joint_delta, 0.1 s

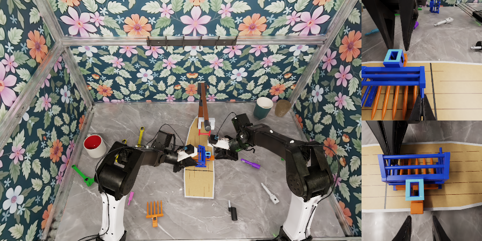R joints 16 112 76 -38 -34 -63, 368 -101 64, 5 60 -80, 100 -10 -1, 27. L joints -23 118 60 6 60 48, 331 5 52, -6 -91 -41, -100 7 0, 4. Camera -107 72 900, 63 -1 -78, -1 -100 0

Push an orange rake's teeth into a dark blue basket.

R482484509462503493499 L500500500500500500496
